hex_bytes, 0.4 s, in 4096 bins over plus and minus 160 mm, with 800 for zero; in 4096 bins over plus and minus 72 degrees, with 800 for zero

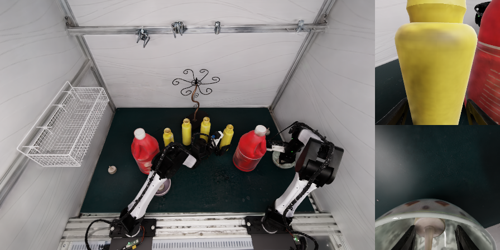R 531 843 460, 1 100 3, 47 -3 88, 52. L 216 795 551, 89 -2 45, 45 0 -89, 75. Camera 880, 0 76 64, 100 0 0

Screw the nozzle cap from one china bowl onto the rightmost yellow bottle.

7FC80B7FC8017F68007167FA7FF800800800800311
